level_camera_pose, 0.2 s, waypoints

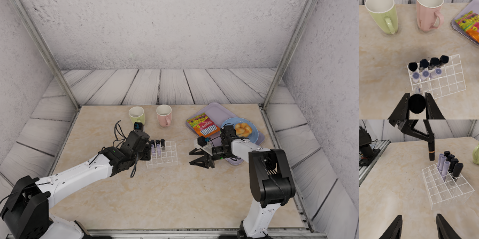R 54 763 442, -94 35 -1, 2 7 100, 45. L -156 728 475, 12 69 71, 99 -7 -10, 19. Camera 884, 0 75 66, 100 0 0
R513691361406535499502507600045 L461682369512569571599493490019

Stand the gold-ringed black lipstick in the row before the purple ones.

R513691361406535499502507600046 L461687370510572568599495491006
